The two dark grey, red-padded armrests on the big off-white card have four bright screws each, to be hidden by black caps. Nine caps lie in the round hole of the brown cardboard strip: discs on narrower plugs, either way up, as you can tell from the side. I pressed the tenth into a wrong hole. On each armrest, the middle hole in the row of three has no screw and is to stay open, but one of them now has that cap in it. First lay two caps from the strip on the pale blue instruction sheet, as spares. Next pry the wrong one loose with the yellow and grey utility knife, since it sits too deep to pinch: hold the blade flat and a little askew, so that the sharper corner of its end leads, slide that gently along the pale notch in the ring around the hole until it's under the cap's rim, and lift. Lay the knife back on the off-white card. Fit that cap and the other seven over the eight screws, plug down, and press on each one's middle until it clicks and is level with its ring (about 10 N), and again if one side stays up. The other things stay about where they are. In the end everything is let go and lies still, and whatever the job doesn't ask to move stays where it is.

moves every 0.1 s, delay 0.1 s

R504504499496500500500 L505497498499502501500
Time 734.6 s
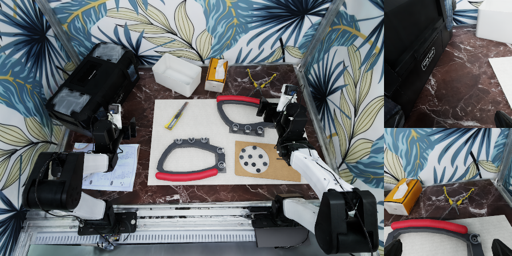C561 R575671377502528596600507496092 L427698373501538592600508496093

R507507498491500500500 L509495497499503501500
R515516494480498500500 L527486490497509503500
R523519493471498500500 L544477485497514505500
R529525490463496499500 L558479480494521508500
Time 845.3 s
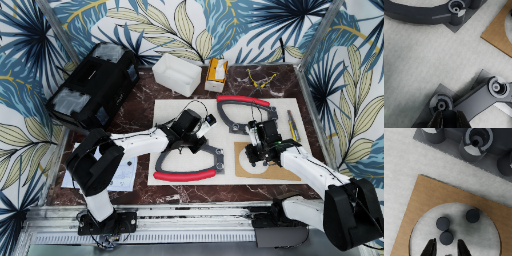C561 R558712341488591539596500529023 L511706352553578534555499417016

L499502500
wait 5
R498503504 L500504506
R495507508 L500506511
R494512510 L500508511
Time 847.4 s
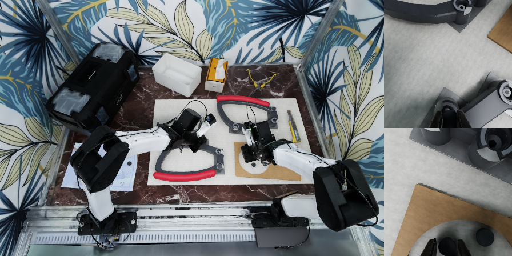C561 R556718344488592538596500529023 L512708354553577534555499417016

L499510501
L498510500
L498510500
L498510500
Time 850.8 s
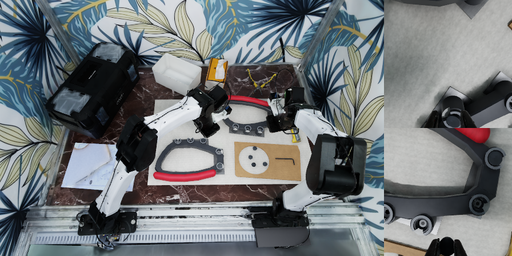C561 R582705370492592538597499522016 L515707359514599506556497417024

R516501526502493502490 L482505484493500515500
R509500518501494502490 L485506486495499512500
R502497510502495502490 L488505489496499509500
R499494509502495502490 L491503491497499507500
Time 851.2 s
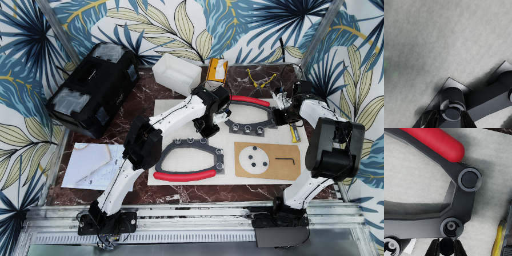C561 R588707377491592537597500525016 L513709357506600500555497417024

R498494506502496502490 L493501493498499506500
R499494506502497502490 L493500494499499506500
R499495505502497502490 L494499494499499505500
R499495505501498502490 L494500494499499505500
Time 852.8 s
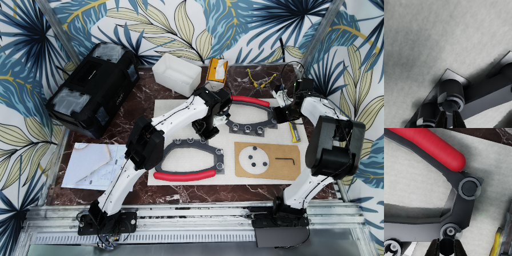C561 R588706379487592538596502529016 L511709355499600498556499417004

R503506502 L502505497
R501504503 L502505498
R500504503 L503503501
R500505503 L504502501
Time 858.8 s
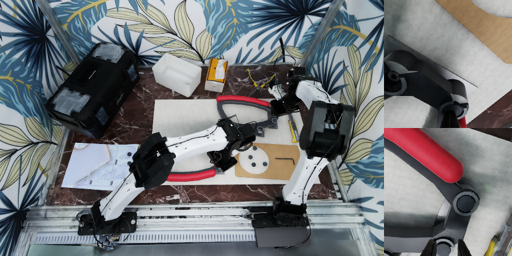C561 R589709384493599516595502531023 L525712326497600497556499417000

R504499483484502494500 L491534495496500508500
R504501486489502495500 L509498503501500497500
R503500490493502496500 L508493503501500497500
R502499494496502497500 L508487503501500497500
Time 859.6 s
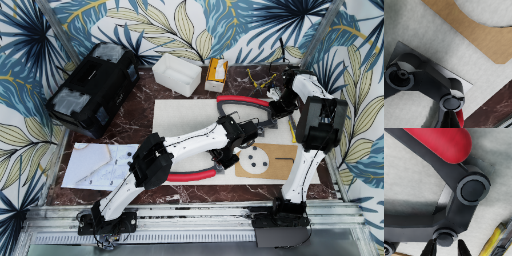C561 R590710379498600499596502530023 L527708327500600499556499417000

R501497500 L523482507505500492500
R501498500 L538486512509499486500
R501498500 L554495517514499479524
R501498501 L567501522519498472524
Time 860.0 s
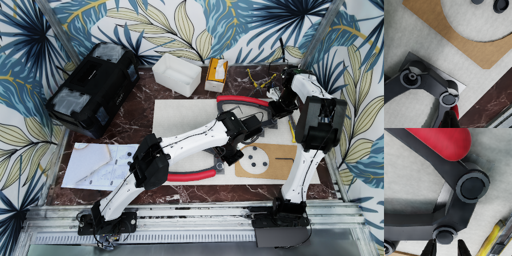C561 R590710379500600498596500529023 L532702329508600504556499417004

R501498501 L568512523518498472517
R500498501 L566516524517498474500
L560515524514498476500
L553520522512499480500
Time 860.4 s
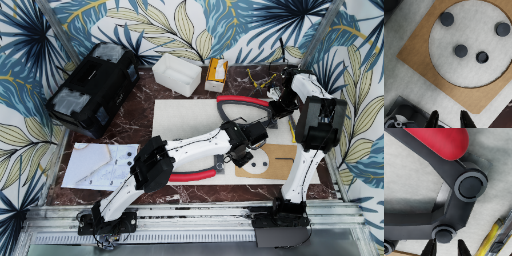C561 R590710379501600498596500529023 L546706333527595518557500418024

L539527516508499487500
L529530511505499492500
L520524506503500496500
L515517504502500497500
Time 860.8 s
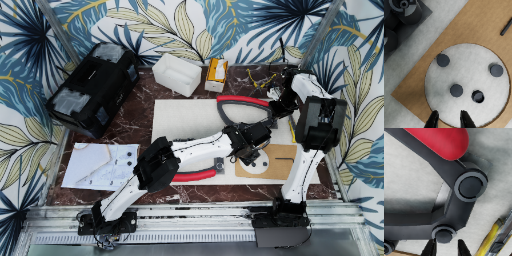C561 R590710379501600498596500529023 L555709338538589526558499418024

L512514502502500498500
L512513502502500498500
L511513502
L511513502
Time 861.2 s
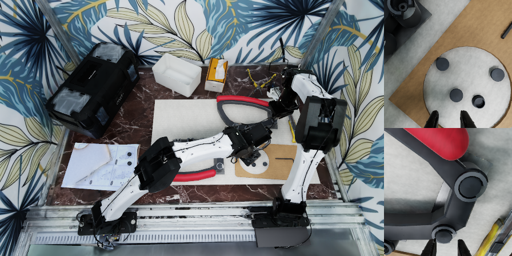C561 R590710379501600498596500529023 L556710338538589526558499418024

L509511502
L507505502
L505497502
L504494502
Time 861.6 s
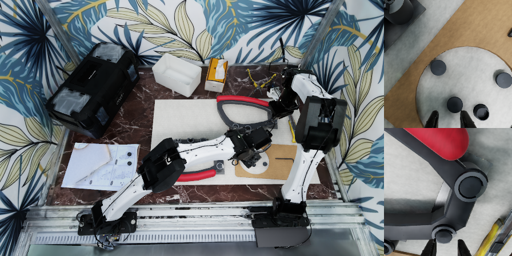C561 R590710379501600498596500529023 L558715338538589527558500418024

L502495501
L500498500
L499498499
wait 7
R500499501500500500477 L501502499
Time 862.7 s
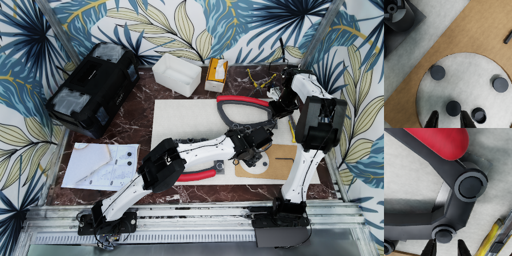C561 R590710379501600498596500529023 L559714339539588528558500418024

R500499501500500500477 L504504498
R499501500500500500492 L504508498
R498504500 L505512498
R498506500 L502517499
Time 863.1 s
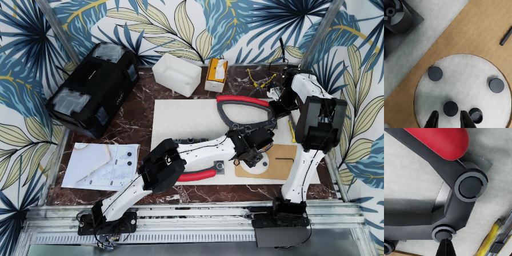C561 R590710379501600498596500529000 L559713338540587528557499418024

R498507500 L502519501
R498510497 L501519501
R497513495497500501500 L500519501
R496523488493500501500 L499518500
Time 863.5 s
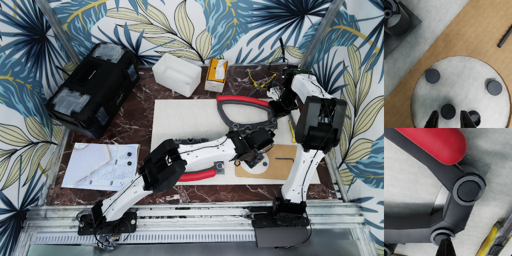C561 R590710380501600499596500529000 L560714338541587528557499418024

R496532483489500502500 L498517500
R495545474485500503500 L498516500
R494554468481500503500 L498517500
R494552469481500503500 L498516500
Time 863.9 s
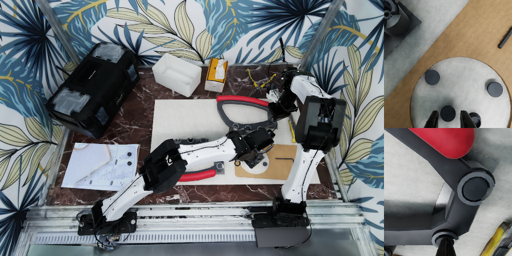C561 R590712379500600498596500529000 L561714338541587528558499418024

R494551470482500503500 L497513500
R497525485491500501500 L498506500
R499501501499500500500
R499494502500500500500 L500497501
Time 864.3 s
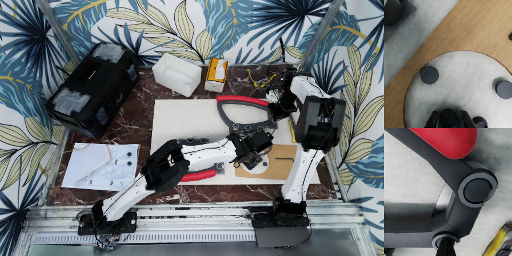C561 R590712378500600498596501529000 L560719338539588527558500418024

R500488503 L500497501
R499482502 L500498501
R499478499 L500498501
R499480496 L500498501
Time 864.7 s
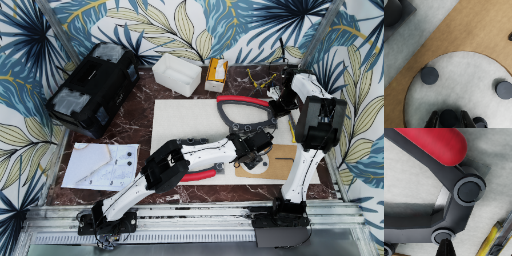C561 R590709381500600500596500529000 L560719338539588527558500418024

R498481494 L500498501
R498486494 L500498500
R498492494
R498496494
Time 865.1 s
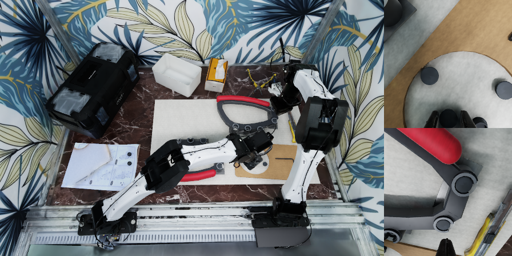C561 R590704381500600499596500529000 L560719338539588527558500418024

R499498495
R499498497
R499498497
R499498498
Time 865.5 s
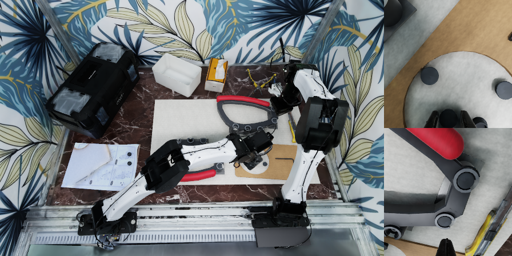C561 R590704380500600498596501529000 L560719338539588527558500418024

hold
hold
hold
hold
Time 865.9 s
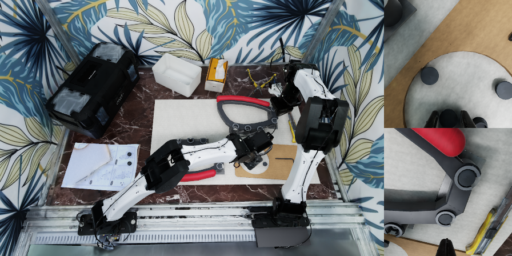C561 R590703379500600497596501529000 L560719338539588527558500418024

hold
hold
L500498500500500499486
L500498501500500499486
L500498500500500499492
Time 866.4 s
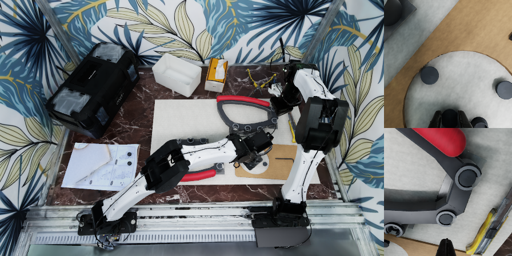C561 R589703379500600497596501529000 L560719338539588527558500418017

L500498500500500500494
L500498500500500500494
L500498500500500500494
L500498500500500500504
hold
L500494500
L500490500
R498500498502500500514 L500483500
R496500496503501500506 L500476500
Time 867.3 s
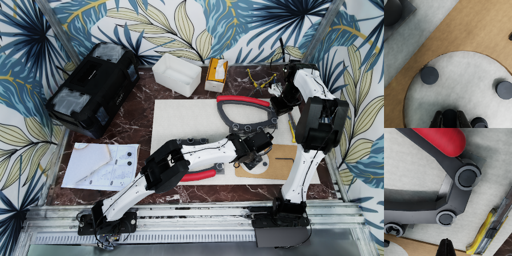C561 R589703379500600497596501529001 L560719338539588527558500418017

R490501488506502501507 L495466502
R485504482508504502500 L490458503
R478506474512505503514 L471453505
R473505473517507503511 L454455506
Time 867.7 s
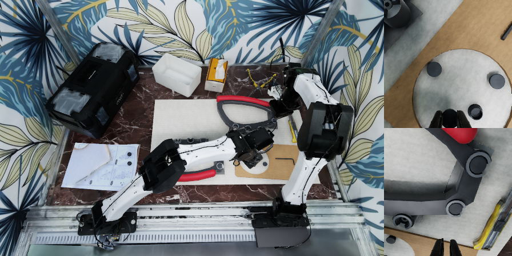C561 R586702373499600503596500527011 L558712337538588527558500418017

R469505471521509504510 L438472510
R468505473525510504505 L439485513500502498500
R468514476524510504500 L450500511501503497500
R469522477522510504500 L462508507501504496500
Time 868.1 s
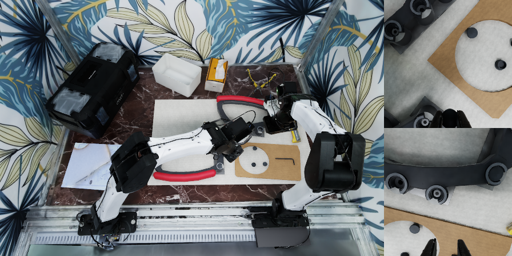C561 R576702357497598519598499521023 L536703340535589528561501420017

R474529485517509504500 L479508504501505495500
R481531489514509503500 L491503503501505495500
R490524499511508501500 L503496502502505494500
R495518503510507500500 L507493502502504494490
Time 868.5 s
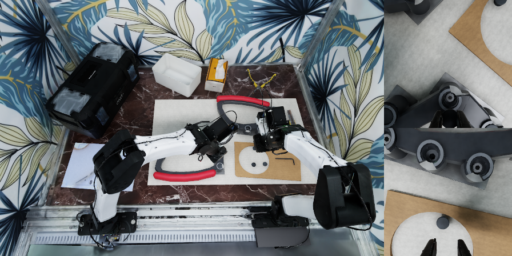C561 R566710347493594532599502517023 L525708340535590527560501420017

R500509509508506499500 L507493501501504495504
R503506509506504499500 L506494501501503496500
R505504507504503499500 L505495501501503497500
R505506504503502498500 L504496501500502498490
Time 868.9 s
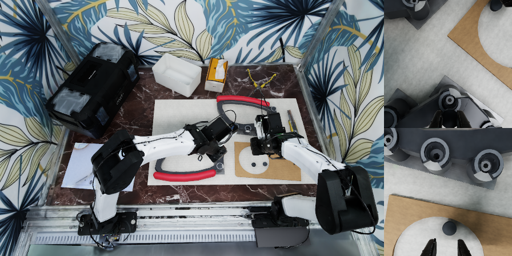C561 R564712347493592538599502514023 L525707341538588528559500419017

R505507502502502498500 L504496500
R505507501501502498500 L503497500500501498504
R504506501 L503497501
R503504502 L502497501
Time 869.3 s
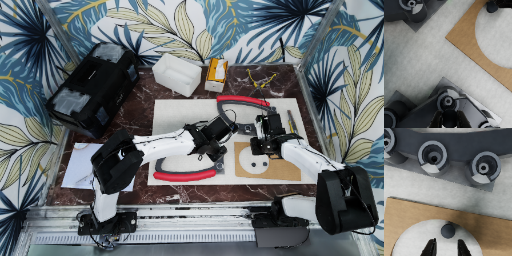C561 R565713348494592540599501513023 L526706341539588527558499418017

R502504501
R502504499
R501503498
R500502498
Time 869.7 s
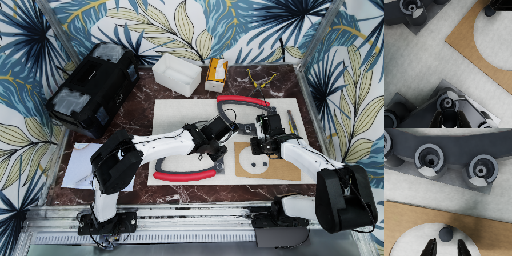C561 R565713348495591541599500512023 L526706341540587527557499418017

R500501498
R500501499
R499506501 L500505501
R498511503 L501509502
R498515503 L501511502
R499514503 L500513500
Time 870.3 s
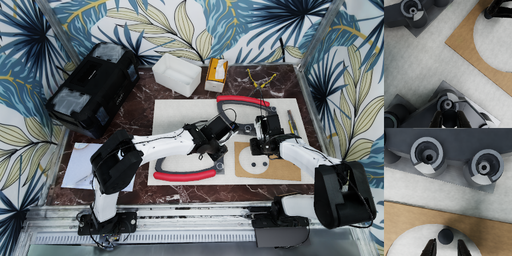C561 R565716348495592538599500512023 L527705341541587528558499418017

R499507504 L499515499
R499501506 L498517499499500503500
R499497506503500501500 L498517499499500503500
R499497505 L498518498498500503500
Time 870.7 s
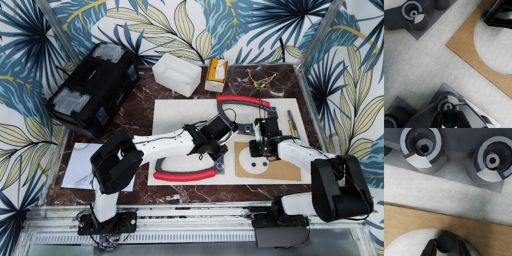C561 R565719348495592538599500512023 L527706342542586529558499418017

R499498503 L497519498498500503500
R499499502 L497520498498500504500
R499499502 L497521498498500504500
L497521498498500504500
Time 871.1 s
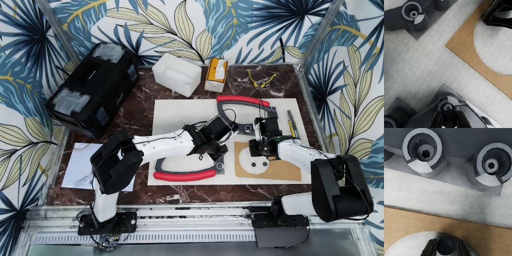C561 R565719349495592539599500512023 L528706342543586529558499418017

L497522498498500504500
L496524498498500504500
L496523498498500504500
L496523498498500504500
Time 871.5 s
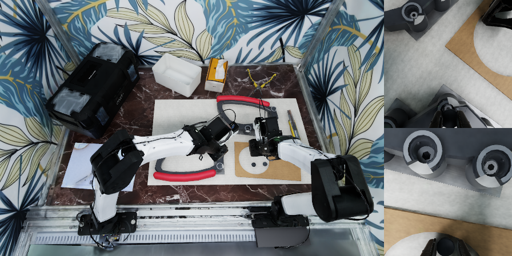C561 R565719349495592540599500512023 L528706342543585529558499418017

L497521498498500504500
L497521498498500504500
L497521498498500504500
L496521498498500505500
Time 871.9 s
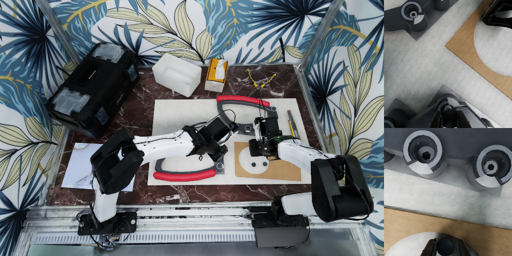C561 R565719349495592540599500512023 L528707342543585529558499418017

L496519498498500504500
L497512498498500503500
L498504499
hold
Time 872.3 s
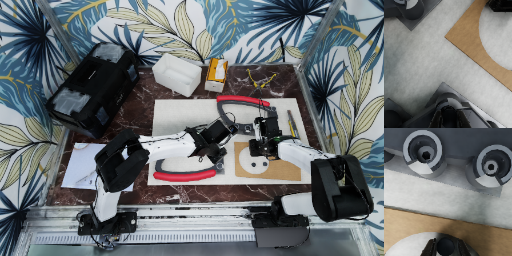C561 R565719349495592540599500512023 L527712341540587527558499418017

hold
R500499500500500500486 L500500500500500501514
R500499500500500500486 L500500500500500501507
R500499500500500500492
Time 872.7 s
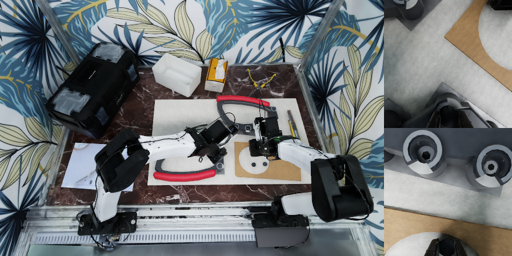C561 R565719349495592540599500512017 L527712341541587527557499418023

R500500500500500500494
R500499500500500500494
R500499500500500500494
hold
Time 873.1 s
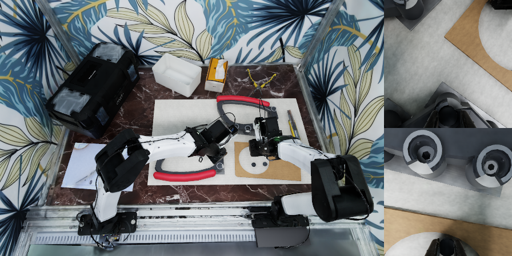C561 R565719349495592540599500512016 L527712341540587527557499418024

L500495500
L500491500
R500495499 L500489500499500501500
R500491498 L502487501498500502500
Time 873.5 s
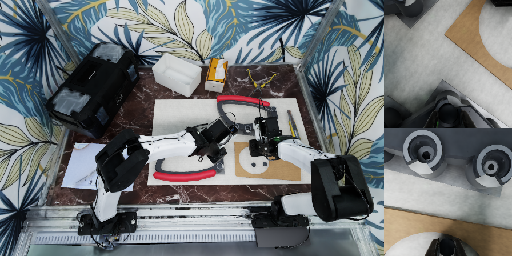C561 R565719349495592540599500512016 L526711341539588526557499418024

R500485499 L502489501495500507500
R501480501 L501494500492500512500
R504479511501494500490 L497500498489500516500
R507481518500487500490 L491505494487500518500
